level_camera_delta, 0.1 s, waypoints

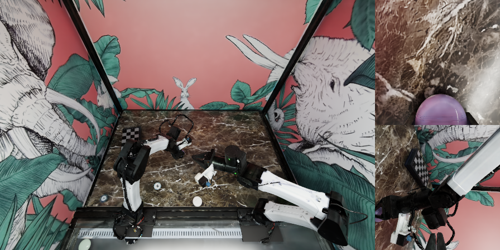R 37 625 321, -89 26 36, -21 -96 17, 0. L -46 872 479, 31 93 19, 50 1 -86, 49. Camera 887, 0 77 63, 100 0 0

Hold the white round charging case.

R500500500501500500500 L499502498499499501519
